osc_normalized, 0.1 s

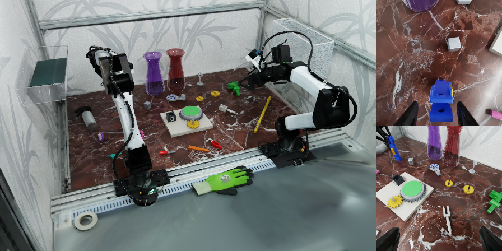R 247 -225 221, 72 52 -46, 59 -81 0, 93. L 466 283 131, 28 -42 -86, -85 -52 -2, 46. Camera -805 397 861, 76 -26 -60, -32 -95 0

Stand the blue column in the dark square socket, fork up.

[0.000, 0.000, 0.000, 0.000, 0.000, 0.000, -1.00, 0.002, -0.005, -0.014, 0.001, 0.004, 0.002, 0.01]
